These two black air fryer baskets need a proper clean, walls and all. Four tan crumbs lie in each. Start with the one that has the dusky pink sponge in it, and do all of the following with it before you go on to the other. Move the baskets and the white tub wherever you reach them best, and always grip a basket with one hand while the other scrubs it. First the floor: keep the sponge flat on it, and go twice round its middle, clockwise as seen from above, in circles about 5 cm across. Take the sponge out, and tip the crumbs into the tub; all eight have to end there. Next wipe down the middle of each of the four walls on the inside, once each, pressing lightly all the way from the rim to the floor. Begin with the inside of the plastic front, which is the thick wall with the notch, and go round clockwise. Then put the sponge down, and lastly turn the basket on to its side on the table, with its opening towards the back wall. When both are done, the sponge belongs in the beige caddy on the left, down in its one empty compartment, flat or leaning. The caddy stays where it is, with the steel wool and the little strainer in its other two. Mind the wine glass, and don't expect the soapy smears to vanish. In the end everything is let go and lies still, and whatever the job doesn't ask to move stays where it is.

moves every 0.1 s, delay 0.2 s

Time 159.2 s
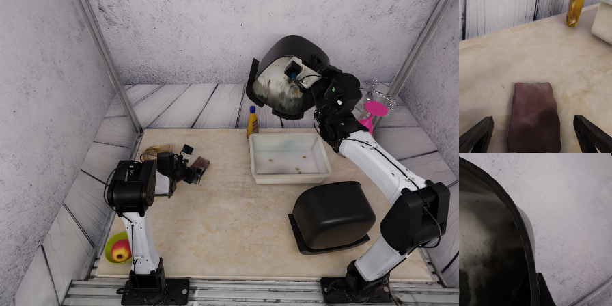C550 R561591419491467594547416474004 L460712415544549575586500450085

R499490463525508480498
R498490462526508480497
R497486458527508480498
R496479454530507480497
R497475450532508480497
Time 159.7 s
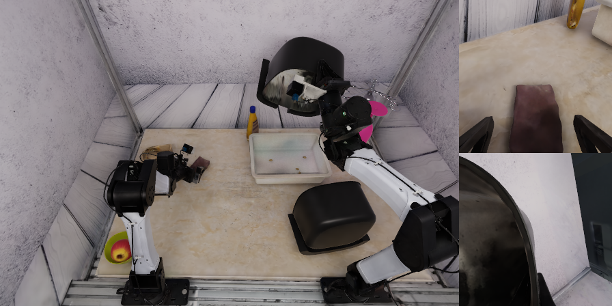C550 R562592407488452587525414455004 L460711416544548576587500450085

R496474449532508479497
R495476452531508480497
R495482463525508483497
R493489470523508482497
R491497476519508481497
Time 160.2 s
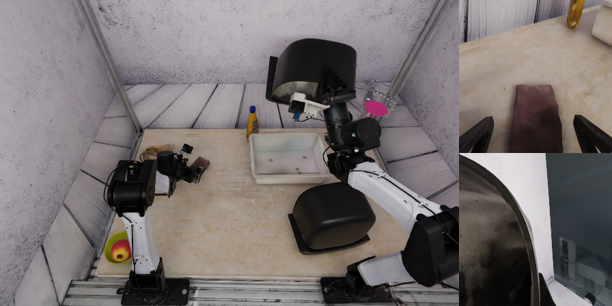C550 R561586393481434573508425434004 L460711416544548576587500450085

R490504481517508481497
R490507488513507484497
R491508490512508484497
R492508491512509485497
R493508489512509484497
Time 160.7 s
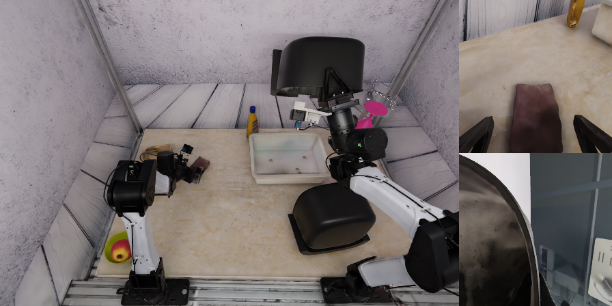C550 R559584387474428564498434425004 L460711416544549576587500450085

R494507488513510484497
R494506488513510484497
R495505490512509487497
R495505493511508489497
R496506496509508491497
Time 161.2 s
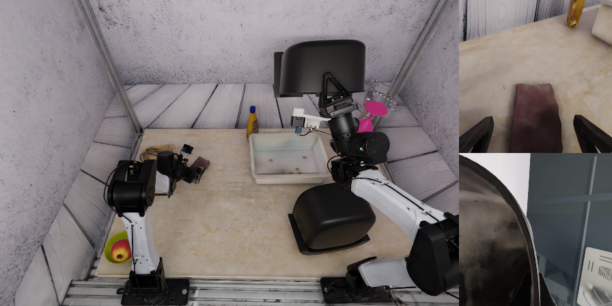C550 R558585384468427560490439421004 L460711416544549575587500450085

R496507498508508491497
R496508500507508492497
R496508500507508492497
R497507501506508493497
R498505502505507494497
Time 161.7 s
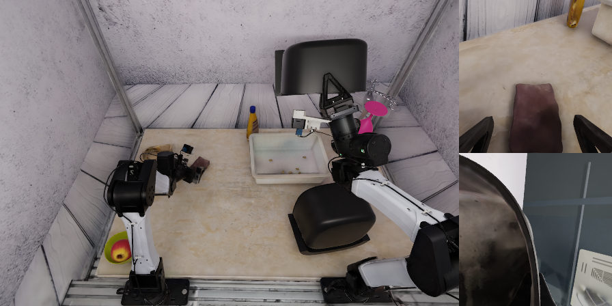C550 R558585382466426558487443419004 L460711416544549575587500450085

R498504503504506495497
R498504503503504497497
R499503503502503498497
R499501501502502498497
R500498498
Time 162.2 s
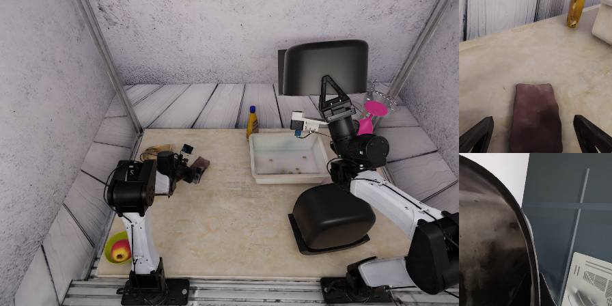C550 R557586383465426557481446418004 L460711416544549575587500450085

R501496496503502499497
R502496495503502499497
R502496496503502500497
R502496496503502500497
R503498506496500504497 L501504500
R503500516490498509497 L502508501502501501500
R503500525484496514497 L502514500
R503499533479494518497 L502520499501502500500
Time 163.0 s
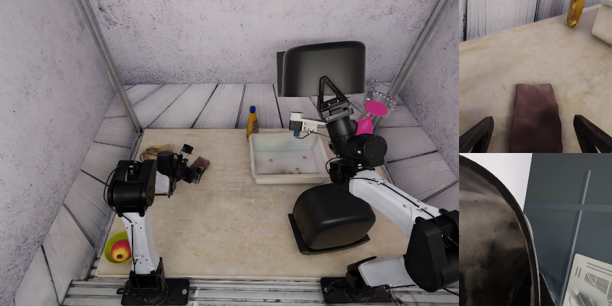C550 R557587384465427558481445419004 L460711416544549576587500450085

R502498536476491522497 L502523498
R499497535476488525497 L502522497499501501500
R498498532476487527497 L501514498
R497498531477487528497 L500508498
R498499530477487529497 L500505499
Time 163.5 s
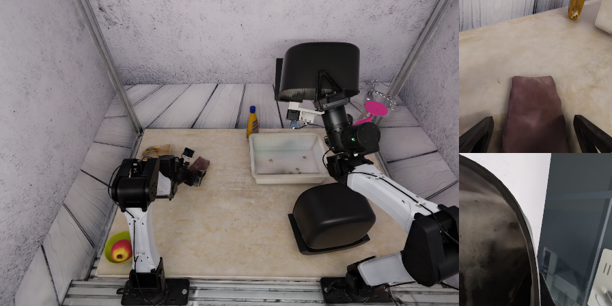C550 R558590396476438575490425435004 L460718415545549575586499449085

R499499529477488530497 L500506499
R499499527478489531497 L500506498
R499499526478490532497 L500506498
R499501524478491534497 L500506498
R498502523478491535497 L500506497
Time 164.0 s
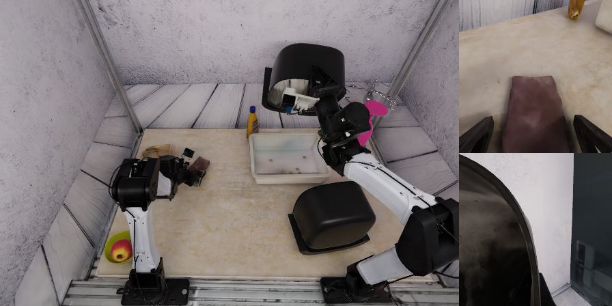C550 R557593407482454587507411455004 L460718416545549575586499449085

R498505520478492536497 L500505497
R498507519478493536497 L500503498
R497509516478494537497
R498511515477496538497
R498513512477498539497
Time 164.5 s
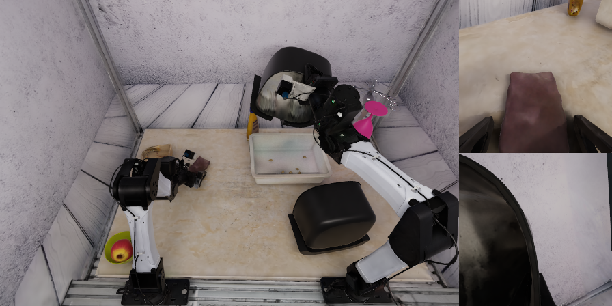C550 R555598416486476596529406481004 L460719415545549575586500449085

R497515510477499539497
R497518507477500540497
R497521505476501540497
R496524501476503540497
R496527498475505540497
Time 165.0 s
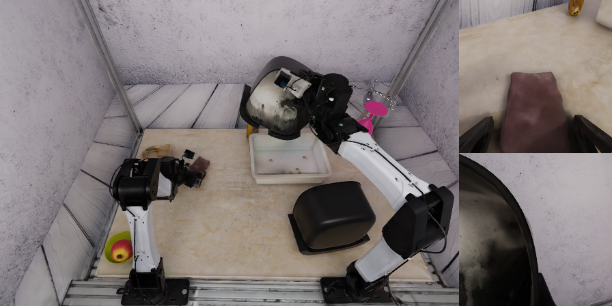C550 R553607421487499599548413506004 L460719415544549575586500449085

R495530494475507540497
R494532491474508540498
R493535486473509539498
R493537483473511539498
R493539478472513537498
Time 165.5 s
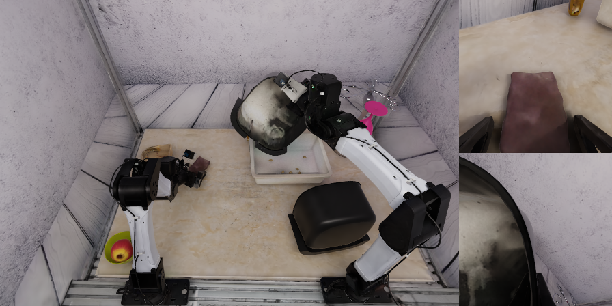C550 R550619419487523596564428526003 L460719415544549575586500449085

R493540475472514536498
R496530478477514533498
R497530475478516531498
R496532471477517531498
R496530471478517529497
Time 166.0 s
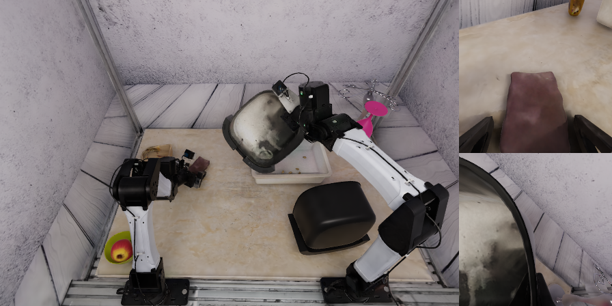C550 R547632413486544589575446538004 L460719415544549575586500449085

R496535465476518528497
R497538459474519527497
R499537459475520526497
R499535454475521525497
R499532451475523524497
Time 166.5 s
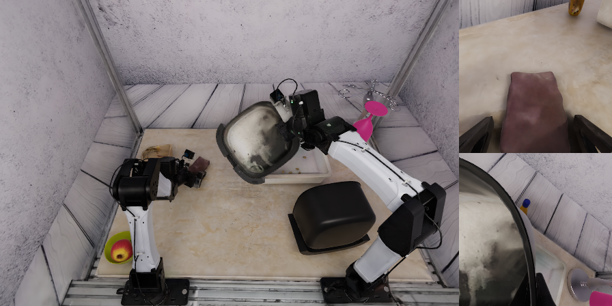C550 R543643405486558580582462542004 L460719415544549575586500449085

R500529451476524523497
R499529448475525522497
R500530446474527521497
R501531446474528519497
R500531444474529518497
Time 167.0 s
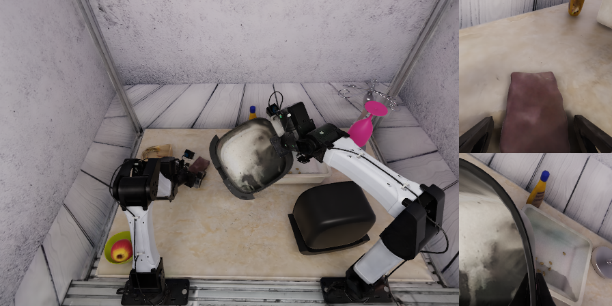C550 R539652394487570570587475542004 L460719415544549575586500449085

R500531442473531517497
R502529443474531515497
R501529442474532514497
R501529442474533513497
R501529443474533511497
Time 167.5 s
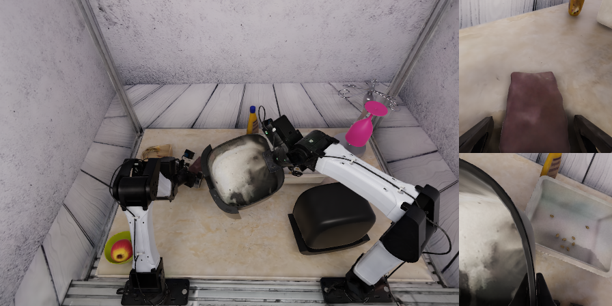C550 R534660380488581558593489535004 L460719415544549575586500449085

R502528447475531509497
R504526453476529507497
R505525459478527506497
R505523464480526504497
R505521467482525503497
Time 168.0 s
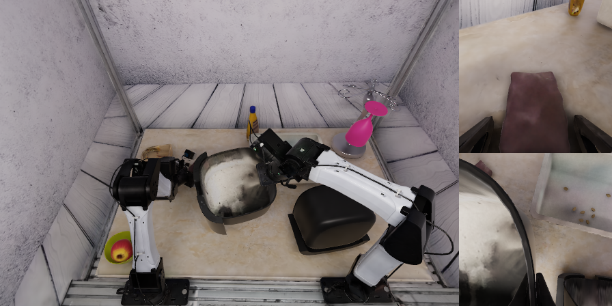C550 R529664367488588547597500524004 L460719415544549575586500449085

R506519470483523503497
R507517471484522503497
R508515473484522503497
R507515473485522502497
R507515473485521501497
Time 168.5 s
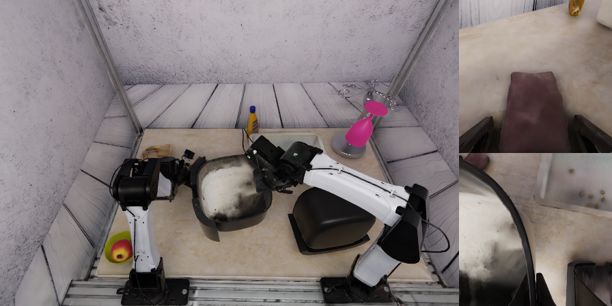C550 R526668362489590541598503519004 L460719415544549575586500449085

R508515475485520501497
R510513477486520501497
R512511480487520501497
R512510481488519500497
R512509481488519500497
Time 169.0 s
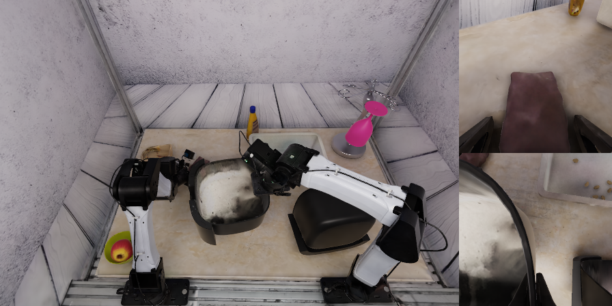C550 R525669359489592538599505516004 L460719415544549575586500449085

R512510482488519500497
R512508483489518500497
R511505486491517500497
R509502490494515501497
R507500494496514502497
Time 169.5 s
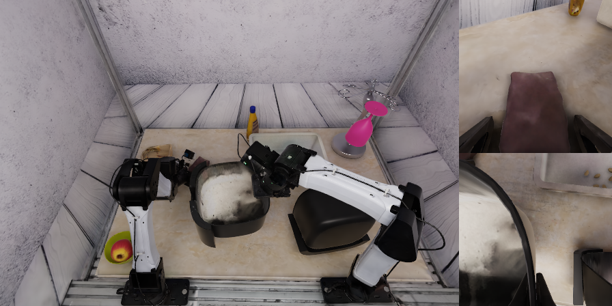C550 R526672356492594533599504511004 L460719415544549575586500449085

R505499497498512502497
R503499499499510502497
R502499500500508502497
R501499501500505502497
R501499501501503501497
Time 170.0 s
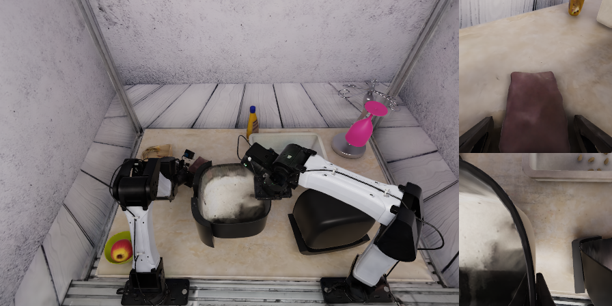C550 R528672354495595530600505502004 L460719415544549575586500449085

hold
hold
hold
hold
R496511506504498502497 L501500500500500499460
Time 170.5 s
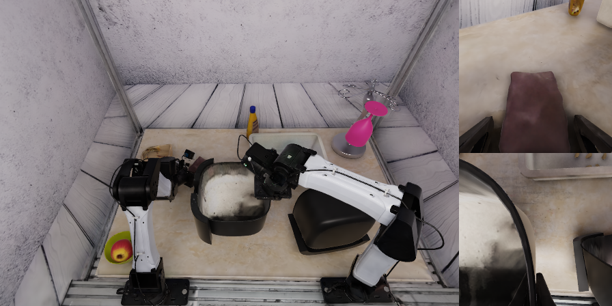C550 R528672354495595530600506498004 L460719415544549575586500449085

R491523510507498505497 L501500500500500499460
R491537510508497505497 L500500500500500500460
R494541509508496504497 L500500500500500500460
R494528509508496504497 L500500500500501500460
R494523508508497505497 L500500500500500500460
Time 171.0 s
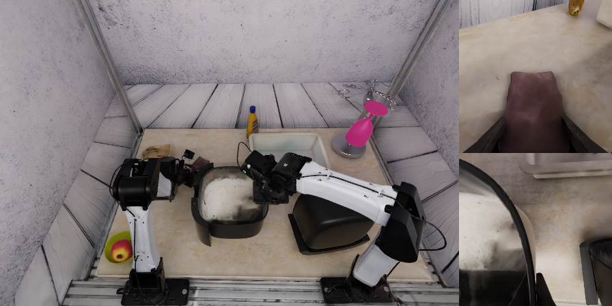C550 R528684355495595531600506499004 L460719415544549575586500449053

R492523509508498506497
R493525507506499506497 L501491499499501500490
R497525504505498504497 L500482497497500500490
R499520503503498503497 L502470496492496499490
R499518503503499502497 L503458495489492498490
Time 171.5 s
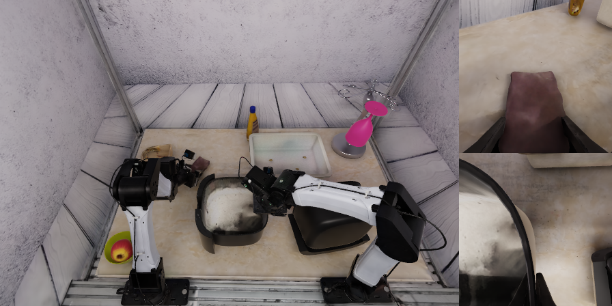C550 R528696355494594533600506501004 L460719415544550574586500449053

R498511503503499502497 L505450497488486498490
R497507504503499502497 L508447499487483499490
R497505504502499502540 L510451495485480499490
R499504503502499501540 L509456490483478499490
R503506505501490497540 L508460484482476499490
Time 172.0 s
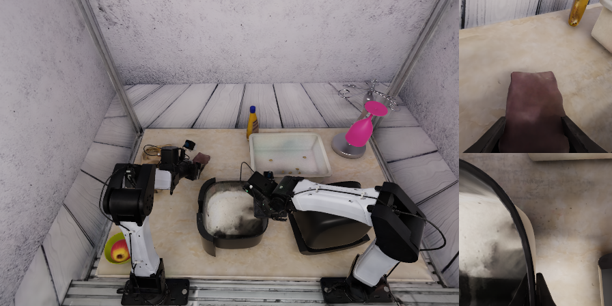C550 R526698356488593535599512501016 L464704413537560571591491460053

R514517503499482488515 L508461480482475499490
R516521506498474485508 L508460476484474499490
R517521510499471484500 L507459473485474500490
R517522504497476484500 L501468478489479500490
R514524502497475484500 L500469476491479501490
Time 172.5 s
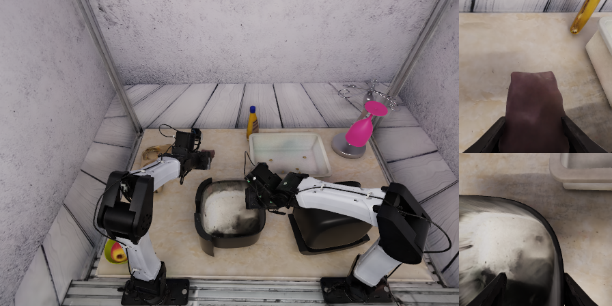C550 R520692363472587540596522518056 L472691406522574563598484485053

R513528502497473483500 L501468472491478501490
R514532500495477483500 L500469476494480501490
R513534501495476483500 L505462474496480501490
R512535501496475484500 L504462470496478501490
R512536499495477484500 L501465472497479501490
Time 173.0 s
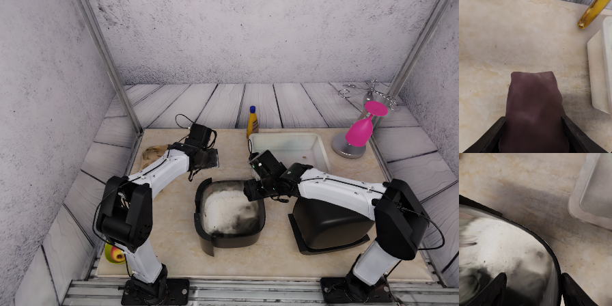C550 R517689370464585539589519542056 L477684397510582556598484506053

R512537499495477484500 L503465468498479501490
R510538499495476485500 L500466464498477502490
R510539497494477485500 L499468466499478502490
R510541499494477485487 L501468463500478502490
R509542501494477485487 L498470460500476502490
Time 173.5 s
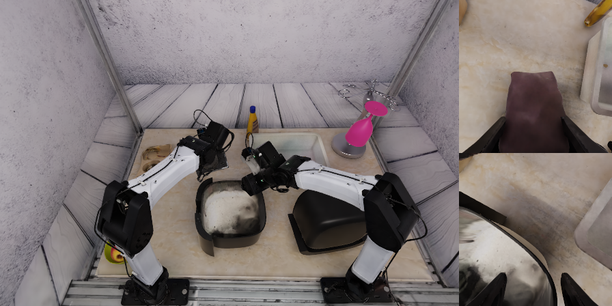C550 R514689377458583536578513562056 L484676386499587550595486527053

R510542501494478486492 L497472461501477502490
R514542493492484486500 L497474459501477502490
R517541486491488486500 L496478457501476503490
R518540481490492486500 L496480459502477503490
R518540482489494486500 L496484464502480504490
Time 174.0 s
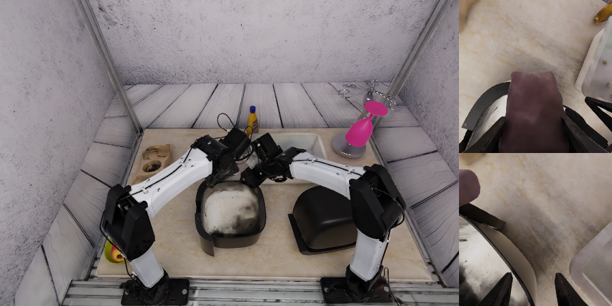C550 R512689383453582532565508575044 L490671371489588545587487547053

R519541481489495486500 L494489470502483505490
R519541481489496486500 L493491476502486505490
R519538481489497487500 L491492485502490505490
R519531483490499489500 L491491488502491505490
R517522485492500491500 L492490491503493505490
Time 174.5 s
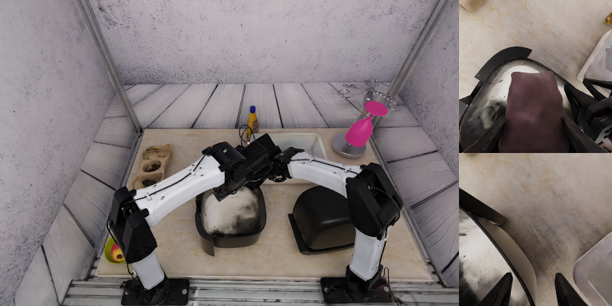C550 R512694382455585528562507578044 L495669359483589542579487560053

R513513489495501494500 L494490490503494505490
R508506494497501497500 L494491490502495505490
R504502497 L493490491502495505490
R501499500 L493491492502496505490
R499498501 L493491492502496505490
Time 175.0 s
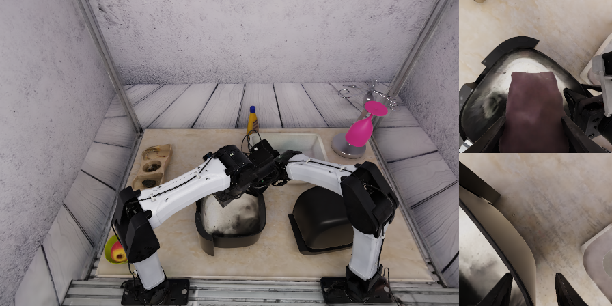C550 R516700378462590521562508578044 L496669355480589541575487565053

R499498501 L492491493503497505490
R499498501 L491491496503497505490
R499498501 L489491498503498506490
R499498501 L488491500503499506490
R499498501 L489490500503499506490
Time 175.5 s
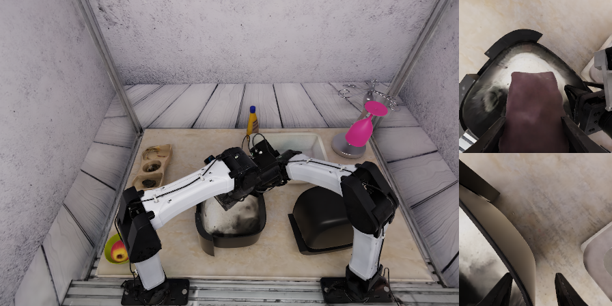C550 R516700378462590521562508578044 L497669353479589540573487567053

R499498501 L489490500503499505490
R499498501 L491492500502500504490
R499498501 L493495500501500503490
R499498501 L496496500
R499498501 L498497500
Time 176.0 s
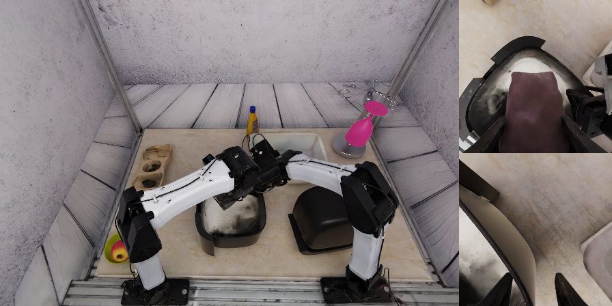C550 R517700378462590521562508578044 L495667353475588541573489567053

R499498501
R499499501
R499498500
hold
hold
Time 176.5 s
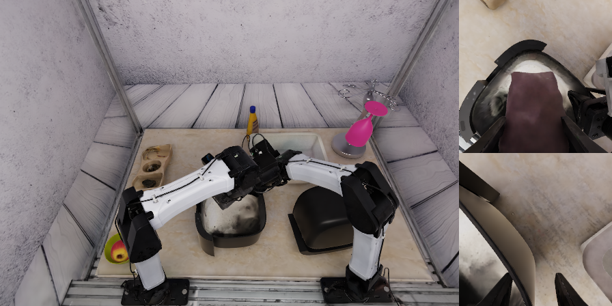C550 R516700378462590521562508578044 L494666353474587542573489567053

hold
R494499501500496500484 L501509501500498499490
R488499502500492500484 L501518503500496499490
R488499502500493500476 L499527504500495500490
R491500502500494500484 L497529503499495501490
R496504500499496499492 L497526504500496500490
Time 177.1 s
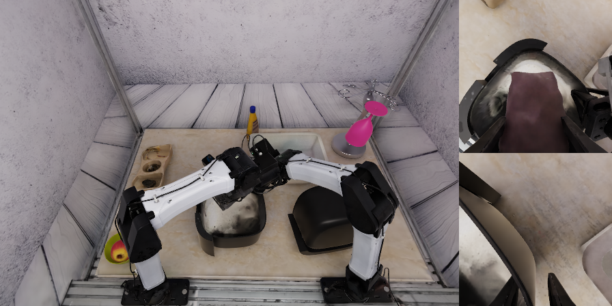C550 R515699379461589522561508579025 L494669353474587542573489568053

R497505500499497498494 L496522505500496500490
R497505500499497498494 L494518506500497500490
R498505501499498498500 L493514506
R499505502 L492513505500498500490
R500504501 L492511504
